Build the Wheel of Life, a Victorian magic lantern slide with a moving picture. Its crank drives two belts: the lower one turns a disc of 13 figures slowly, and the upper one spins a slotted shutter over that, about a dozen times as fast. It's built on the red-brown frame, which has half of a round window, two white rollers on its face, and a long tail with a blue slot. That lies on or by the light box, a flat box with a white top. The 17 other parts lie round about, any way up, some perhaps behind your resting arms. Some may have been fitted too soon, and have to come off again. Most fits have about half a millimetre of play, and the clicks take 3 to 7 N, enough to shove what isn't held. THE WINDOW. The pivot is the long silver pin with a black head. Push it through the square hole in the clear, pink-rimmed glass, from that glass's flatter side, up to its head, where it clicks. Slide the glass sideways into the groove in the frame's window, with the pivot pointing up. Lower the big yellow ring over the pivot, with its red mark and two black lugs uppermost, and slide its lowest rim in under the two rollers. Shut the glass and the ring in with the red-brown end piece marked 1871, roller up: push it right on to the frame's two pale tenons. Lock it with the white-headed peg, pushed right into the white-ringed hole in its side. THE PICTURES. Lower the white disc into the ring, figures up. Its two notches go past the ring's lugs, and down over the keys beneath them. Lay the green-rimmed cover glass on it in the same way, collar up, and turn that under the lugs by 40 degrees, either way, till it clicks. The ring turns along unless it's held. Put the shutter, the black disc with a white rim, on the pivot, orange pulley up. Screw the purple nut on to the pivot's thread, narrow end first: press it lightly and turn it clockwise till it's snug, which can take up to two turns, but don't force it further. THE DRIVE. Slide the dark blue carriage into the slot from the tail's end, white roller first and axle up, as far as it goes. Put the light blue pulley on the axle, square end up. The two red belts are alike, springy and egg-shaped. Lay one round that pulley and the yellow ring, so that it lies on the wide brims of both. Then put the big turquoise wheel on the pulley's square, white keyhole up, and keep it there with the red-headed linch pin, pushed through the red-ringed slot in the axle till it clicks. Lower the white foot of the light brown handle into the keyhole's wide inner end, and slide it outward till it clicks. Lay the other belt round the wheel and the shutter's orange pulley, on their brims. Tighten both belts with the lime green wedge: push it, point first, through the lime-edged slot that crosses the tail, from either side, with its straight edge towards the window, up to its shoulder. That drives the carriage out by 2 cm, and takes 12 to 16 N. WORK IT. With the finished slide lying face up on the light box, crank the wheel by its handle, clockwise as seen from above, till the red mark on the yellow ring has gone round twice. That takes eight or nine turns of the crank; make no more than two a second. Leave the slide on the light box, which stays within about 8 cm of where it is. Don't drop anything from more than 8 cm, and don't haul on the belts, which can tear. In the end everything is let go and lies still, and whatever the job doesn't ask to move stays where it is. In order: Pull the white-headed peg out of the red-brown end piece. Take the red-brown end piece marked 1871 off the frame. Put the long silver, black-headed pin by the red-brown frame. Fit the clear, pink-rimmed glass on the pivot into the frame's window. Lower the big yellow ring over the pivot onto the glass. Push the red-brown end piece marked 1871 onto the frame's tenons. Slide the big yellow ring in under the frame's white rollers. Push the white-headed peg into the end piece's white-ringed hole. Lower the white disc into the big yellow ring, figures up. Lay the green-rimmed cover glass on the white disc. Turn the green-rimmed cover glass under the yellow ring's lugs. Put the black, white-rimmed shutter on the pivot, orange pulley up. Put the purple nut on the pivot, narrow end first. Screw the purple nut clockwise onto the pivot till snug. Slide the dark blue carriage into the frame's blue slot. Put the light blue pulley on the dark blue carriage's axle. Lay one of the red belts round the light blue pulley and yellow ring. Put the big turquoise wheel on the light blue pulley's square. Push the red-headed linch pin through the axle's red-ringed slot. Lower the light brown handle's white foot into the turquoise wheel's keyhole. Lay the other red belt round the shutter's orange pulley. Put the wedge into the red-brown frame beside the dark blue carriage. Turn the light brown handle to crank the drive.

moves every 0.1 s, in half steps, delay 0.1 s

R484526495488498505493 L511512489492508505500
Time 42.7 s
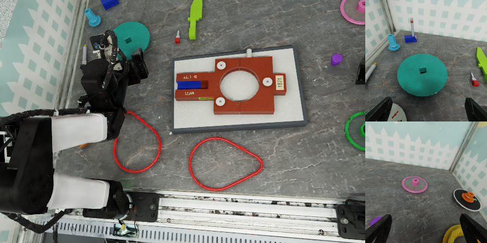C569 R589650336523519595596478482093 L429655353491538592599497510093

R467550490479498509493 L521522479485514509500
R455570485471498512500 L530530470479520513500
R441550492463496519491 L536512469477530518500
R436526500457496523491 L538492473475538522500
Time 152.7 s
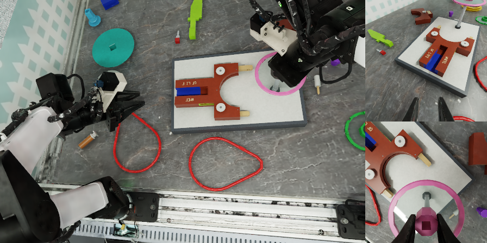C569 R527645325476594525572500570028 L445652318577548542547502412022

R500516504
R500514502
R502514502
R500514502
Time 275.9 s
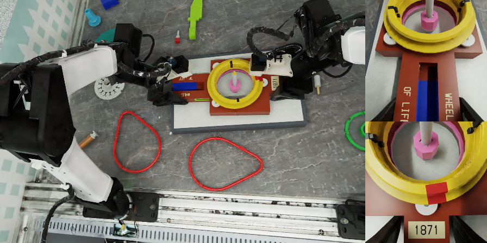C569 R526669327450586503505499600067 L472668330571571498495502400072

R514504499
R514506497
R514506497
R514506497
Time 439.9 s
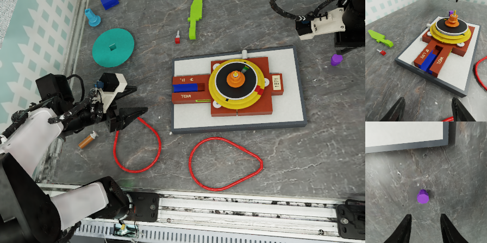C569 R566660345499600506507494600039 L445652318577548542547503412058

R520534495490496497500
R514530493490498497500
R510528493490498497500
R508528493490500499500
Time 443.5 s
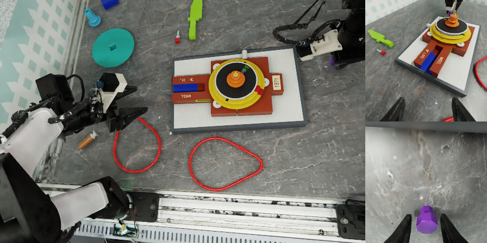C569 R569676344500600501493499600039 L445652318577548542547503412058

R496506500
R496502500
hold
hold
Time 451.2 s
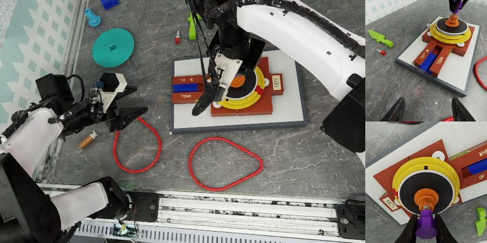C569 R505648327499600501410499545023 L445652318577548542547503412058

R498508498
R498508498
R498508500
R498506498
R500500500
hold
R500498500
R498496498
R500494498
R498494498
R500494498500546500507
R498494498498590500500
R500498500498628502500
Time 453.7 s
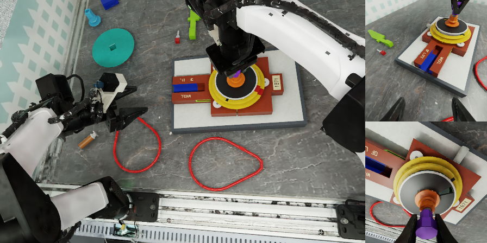C569 R503648328499600500597501526024 L445652318577548542547503412058

R504504498496672500500
R504502498494672500500
R504500498494670500500
R504500496494670500500
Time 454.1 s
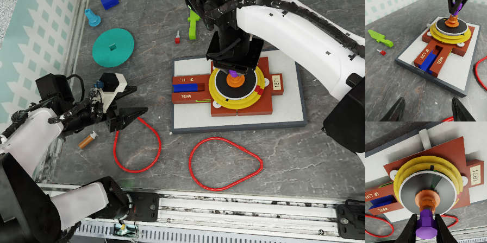C569 R504648328499600500586501449024 L445652318577548542547503412058

R502500496494670500500
R502500498496626500500
R502502498496580500500
R502506498498542500500
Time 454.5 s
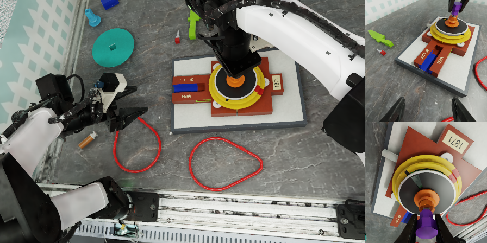C569 R504648328499600500538500408024 L445652318577548542547503412058

R502506498498524500500
R500500500500500500500
R500500500500500500500
hold
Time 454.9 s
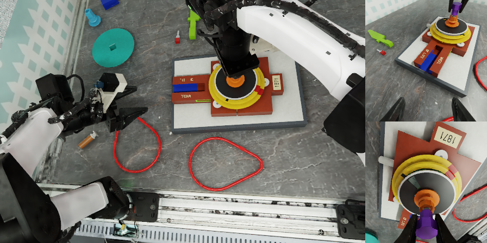C569 R504648328498600500533501406024 L445652318577548542547503412058

hold
hold
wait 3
R500500500500500500514
R500500500500500500513
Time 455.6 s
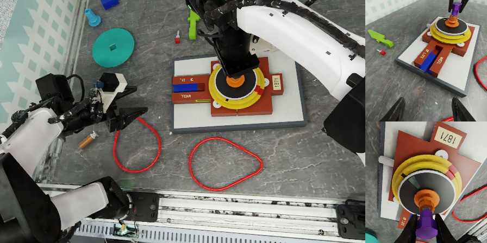C569 R504648328498600500533501406028 L445652318577548542547503412058

R500500500500500500508
hold
hold
hold
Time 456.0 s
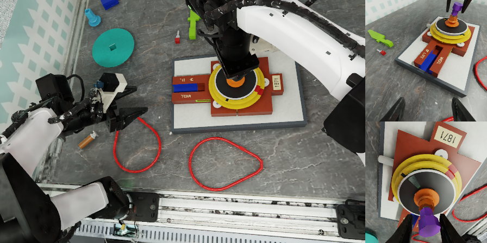C569 R504648328498600500533500406036 L445652318577548542547503412058

R500500500502456498500
R500500500504410498500
R502500502504374498500
R502500502504354498500
R502500502506344498500
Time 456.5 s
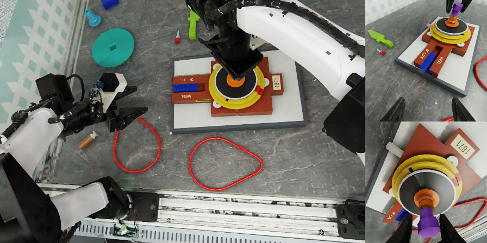C569 R504648328498600500572501431036 L445652318577548542547503412058

R500500500506338498500
R500498500506336498500
R498494504506334500500
R498494504506334500500
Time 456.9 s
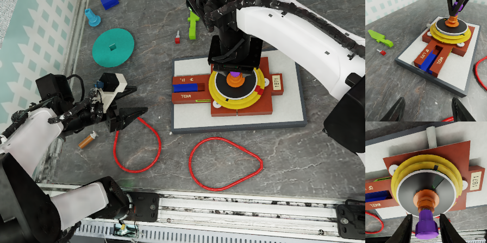C569 R504649327500600499600500500036 L445652318577548542547503412058

R496494504506334500500
R496494504506334500500
R496494504506334500500
R496492504508334499500
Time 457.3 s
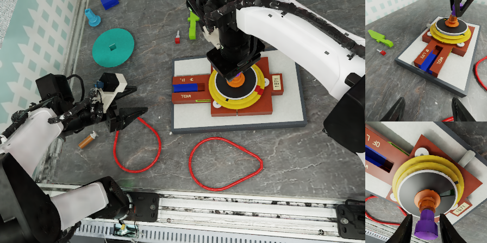C569 R504649327500600499571501571036 L445652318577548542547503412058

R496490506508334501500
R496492506508334501500
R496490506508334501500
R496490504508334501500
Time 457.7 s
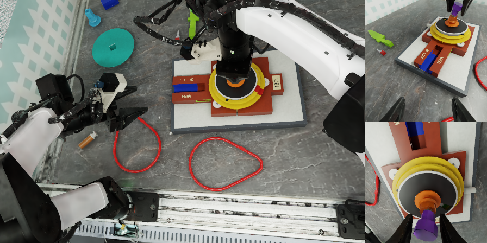C569 R504649327500600500500500600036 L445652318577548542547503412058

R496492504508334499500
R496492504508334499500
R498492504506334500500
R498492504506380500500
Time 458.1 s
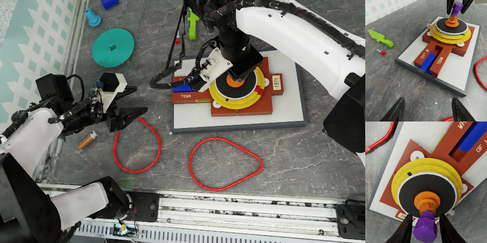C569 R504649327499600500430499571036 L445652318577548542547503412058

R498490504504424502500
R498490504504460502500
R498490504502478502500
R498490502502488502500
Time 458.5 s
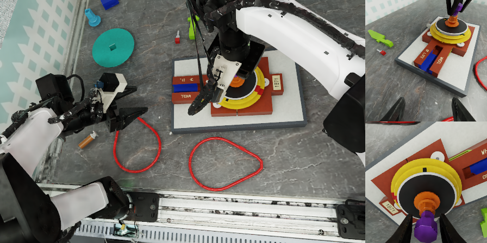C569 R505649327499600500411499547036 L445652318577548542547503412058

R496490502502494502500
R498492502
R498492502
hold
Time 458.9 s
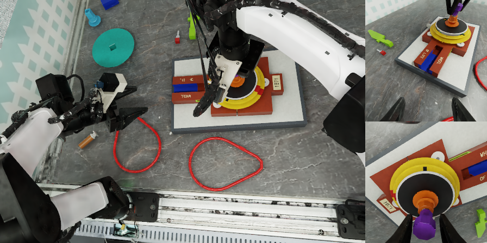C569 R504649327498600501410498544036 L445652318577548542547503412058

hold
hold
hold
hold
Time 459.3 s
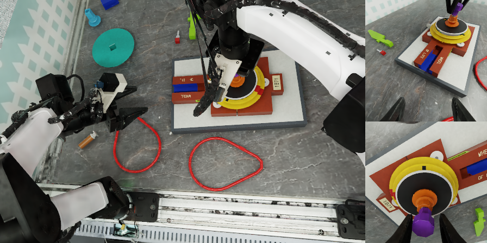C569 R504648327498600501410498543036 L445652318577548542547503412058

hold
hold
R500502500500500500495
R500504500500500500495
R500504500500500500494
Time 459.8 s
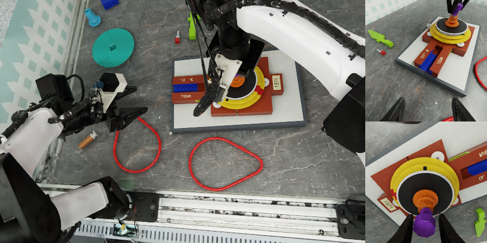C569 R504648327498600501410498543032 L445652318577548542547503412058

R500504500500500500494
R500504500500500500494
R500504500500500500494
R500504500500500500494
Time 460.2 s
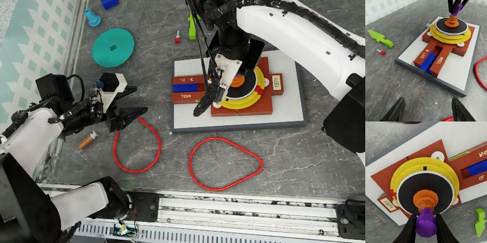C569 R504648327498600501410498543025 L445652318577548542547503412058

R500504500500500500494
R500504500500500500495
R500504500500500500507
R500508500500546500500
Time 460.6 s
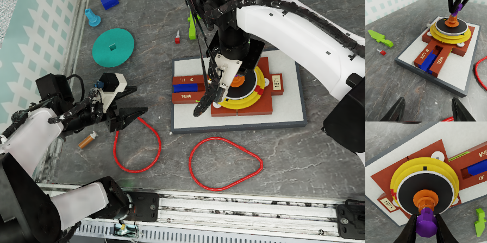C569 R504648327498600501410498543024 L445652318577548542547503412058

R500506500498592500500
R500506502496630502500
R500504502496650502500
R500504502496658502500
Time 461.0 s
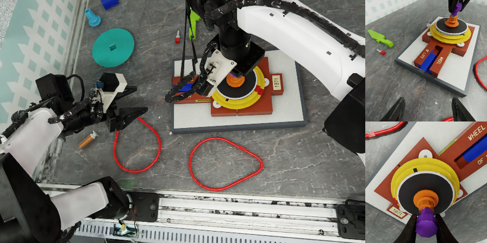C569 R504648327498600501440498580024 L445652318577548542547503412058

R500504500496664502500
R500502502496666502500
R500502504496668502500
R500502504496668502500
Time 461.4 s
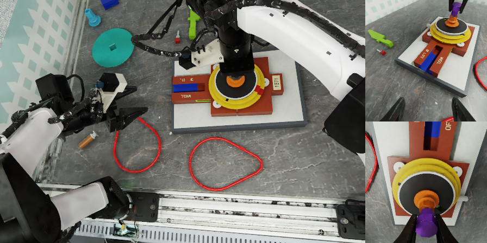C569 R504648327499600501513499599024 L445652318577548542547503412058

R500502502496668502500
R500502502496670502500
R500502502496670502500
R500502502496670502500
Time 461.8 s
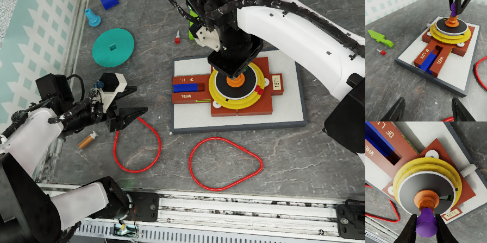C569 R503648328499600501580500560024 L445652318577548542547503412058

R500502502496668502500
R500500502496668502500
R498500502496668504500
R498500500494670504500
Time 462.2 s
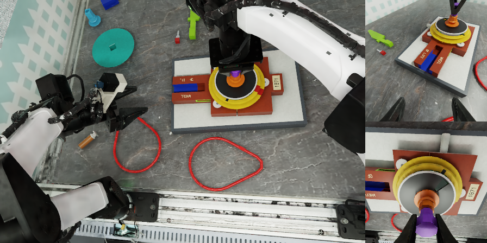C569 R504648328499600500599501485024 L445652318577548542547503412058

R498500500494670504500
R498500500496670504500
R498500500496668504500
R498500500496624502500
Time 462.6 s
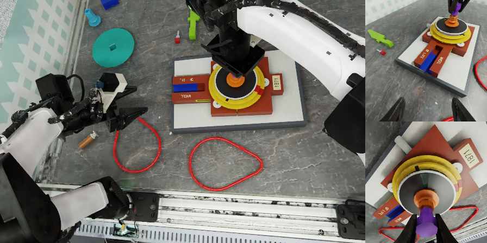C569 R504648328499600500558501419024 L445652318577548542547503412058

R500500502498578502500
R498498502500540502500
R498498502500522500500
R500500500500500500500
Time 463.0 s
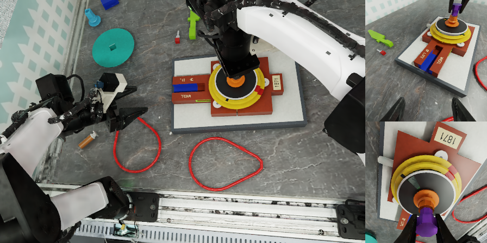C569 R504649328499600500531500405024 L445652318577548542547503412058

R500500500500500500500
hold
hold
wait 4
R500500500500498500514
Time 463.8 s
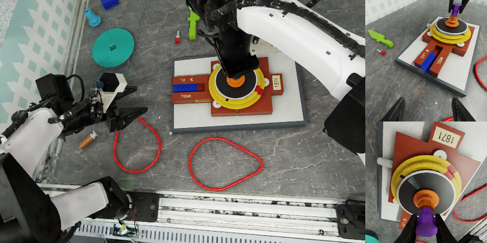C569 R504649328499600500531500405024 L445652318577548542547503412058

R500500500500498500513
R500500500500498500507
hold
hold
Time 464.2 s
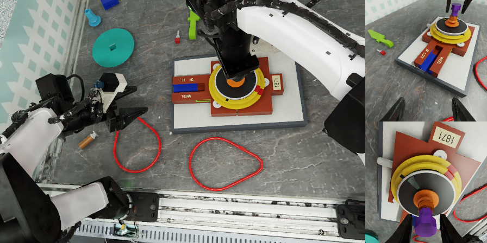C569 R504649328499600500531500405037 L445652318577548542547503412058

hold
R500500500502456500500
R500500500502410498500
R500500500504374498500
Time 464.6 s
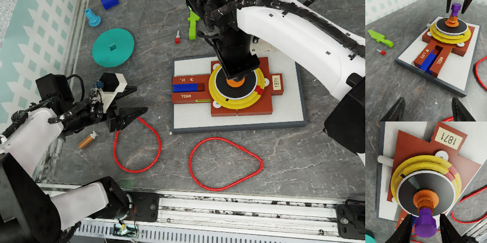C569 R504649328499600499545500411037 L445652318577548542547503412058

R498498502504354500500
R500498502504346498500
R498498502504340498500
R498498502506338498500
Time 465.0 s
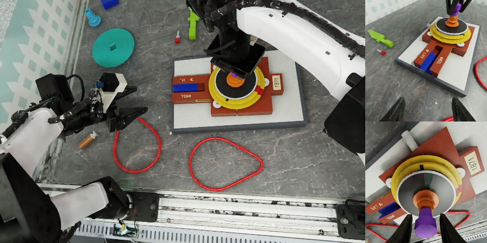C569 R504649328499600500592500462037 L445652318577548542547503412058

R498498502506338500500
R498498504506336500500
R498496504506336500500
R496494504506336500500
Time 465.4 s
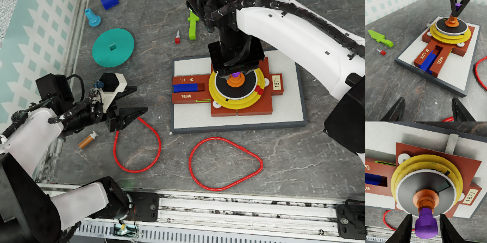C569 R504649327500600499593500538037 L445652318577548542547503412058

R496494504506336500500
R496494504506336500500
R496494504506336500500
R496494504506336500500
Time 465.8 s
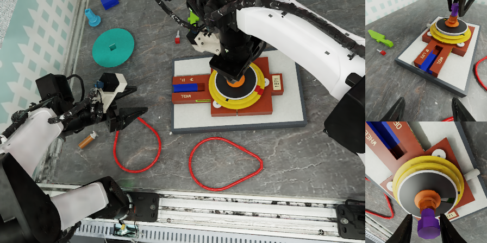C569 R504649327500600500539500592037 L445652318577548542547503412058

R498494506506336500500
R496494504506336500500
R498494506506336500500
R496494504506336500500
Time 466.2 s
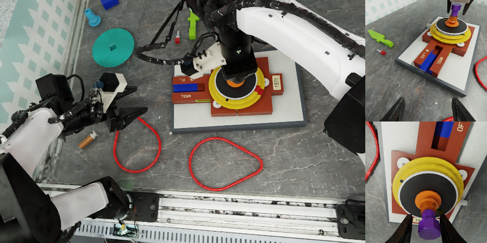C569 R504649326500600500463500593037 L445652318577548542547503412058

R496494506506336500500
R496494504506380502500
R496494506504426502500
R496494504504462502500
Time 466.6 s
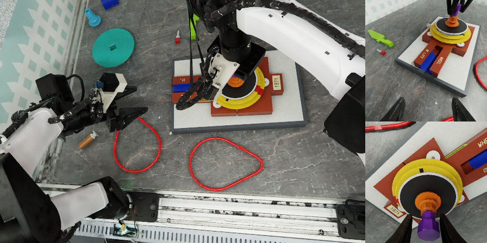C569 R505649327499600500415499552037 L445652318577548542547503412058

R498494504502482502500
R498494502502490502500
R498494502
R498494502
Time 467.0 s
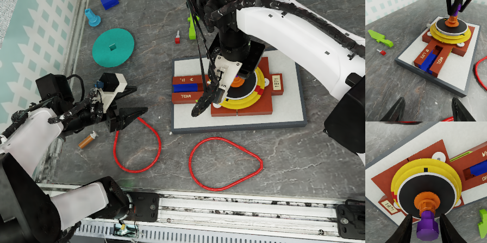C569 R505649327499600500411499545037 L445652318577548542547503412058

R498496502
R498494502
R498496500
R498496500
R500496502
R500496500
R500496500
R498496500
R500496500
R500496500
R500496500
R500496500
R500496500
hold
R500496500
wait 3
R500496500500502500495
R498500500500500500495
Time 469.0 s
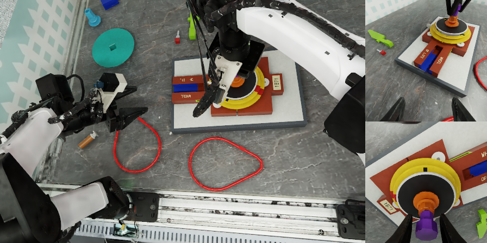C569 R504649327498600501411498545034 L445652318577548542547503412058

R500500498500500500494
R502504498500500498494
R502504498498500498494
R504504498500500498494
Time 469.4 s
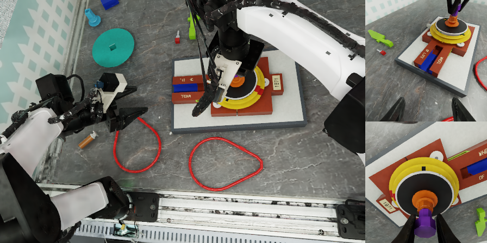C569 R504649327498600502411497545026 L445652318577548542547503412058

R504504498500500498494
R504506498498500498494
R504504498498500498495
R504504498500500498495
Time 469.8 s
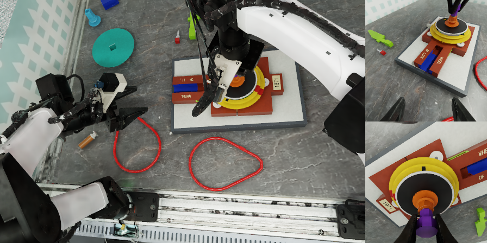C569 R504649327498600502411497545024 L445652318577548542547503412058

R502514498498546498507
R502518498496590500500
R502518500496628500500
R500516500494646500500
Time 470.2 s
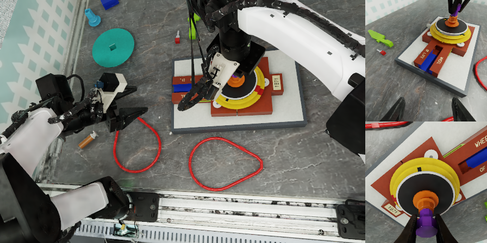C569 R504649327498600502429497570024 L445652318577548542547503412058

R500516500494656500500
R500516500492662501500
R500520500492664501500
R500522500492666501500
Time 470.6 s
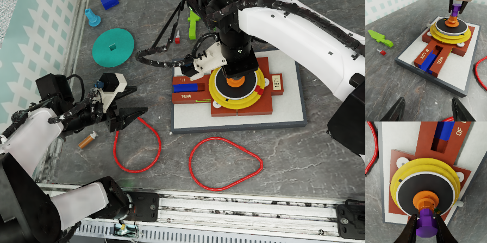C569 R504649327498600502496498600024 L445652318577548542547503412058

R500526500492666501500
R500524500492666501500
R500524500492666503500
R498524500492666503500
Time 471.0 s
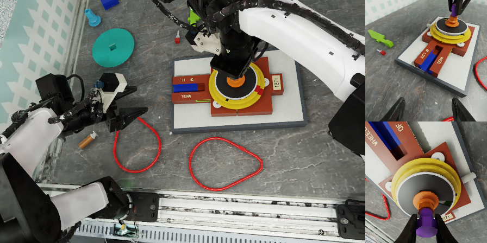C569 R504649328499600503568499573024 L445652318577548542547503412058

R498522500492666503500
R498522500490666503500
R498520500490666503500
R498520500490666503500
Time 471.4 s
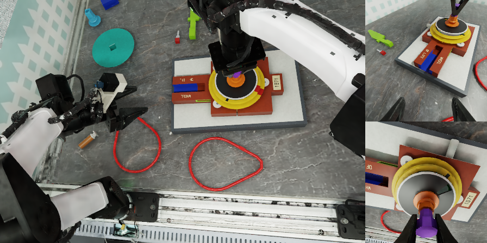C569 R504649328499600502600501503024 L445652318577548542547503412058

R496520500490666503500
R496520500492666503500
R496524500492666501500
R496524502492666501500
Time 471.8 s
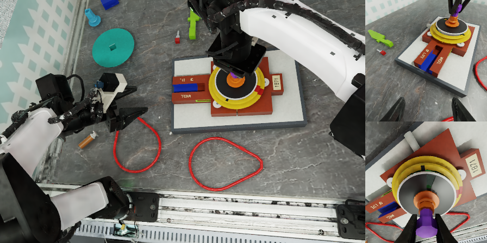C569 R504649328498600501573502431024 L445652318577548542547503412058

R498524502492622501500
R500500500500500500500
R500500500500500500500
hold
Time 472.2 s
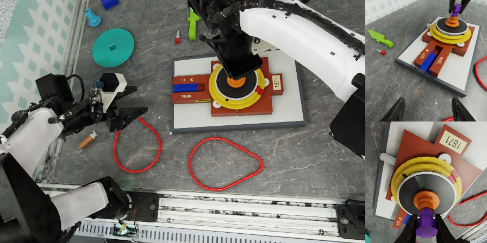C569 R505649328498600501546502411024 L445652318577548542547503412058

hold
hold
hold
R500500500500512500500
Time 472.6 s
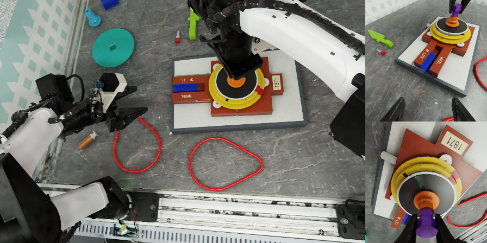C569 R505649328498600501544502410024 L445652318577548542547503412058

R500500500500522500500
R500500500500530500500
R500500500500536502500
R500500500500500500500
